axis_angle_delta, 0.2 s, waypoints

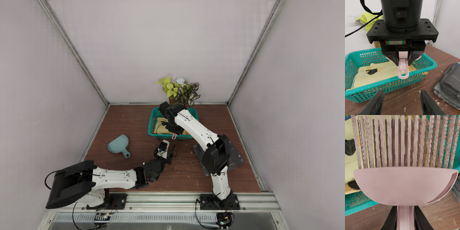R 346 -82 167, 23 -12 -97, -41 -91 1, 21. L 248 -38 178, 91 -41 -10, -41 -91 -1, 49. Camera -54 -64 798, 65 1 -76, 0 -100 -1

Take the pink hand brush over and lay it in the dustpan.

right position: -0.4 -0.1 0.4; rotation: 0.89 0.20 -0.41 0.3; gripper: 0.0
left position: 0.0 0.0 0.0; rotation: 0.95 0.32 0.07 0.1; gripper: 4.9
